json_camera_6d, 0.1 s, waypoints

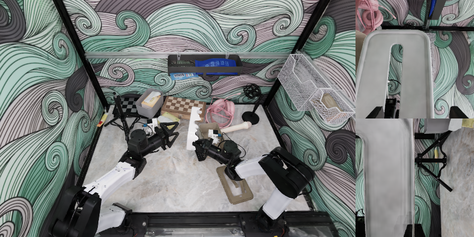R 73 110 829, -85 -40 34, 0 65 76, 2. L -7 48 752, 80 -45 40, 0 -66 -75, 67. Camera 878, 0 -65 -76
{"right": {"position": [0.073, 0.110, 0.829], "rotation": [0.524, -0.645, 0.557, -0.001, 0.653, 0.757], "gripper": 0.002}, "left": {"position": [-0.007, 0.048, 0.752], "rotation": [-0.601, -0.600, 0.528, 0.000, -0.661, -0.751], "gripper": 0.067}}

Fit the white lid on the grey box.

{"right": {"position": [0.073, 0.110, 0.828], "rotation": [0.526, -0.640, 0.560, 0.001, 0.659, 0.752], "gripper": 0.000}, "left": {"position": [0.026, 0.039, 0.756], "rotation": [-0.600, -0.603, 0.526, 0.003, -0.659, -0.752], "gripper": 0.068}}
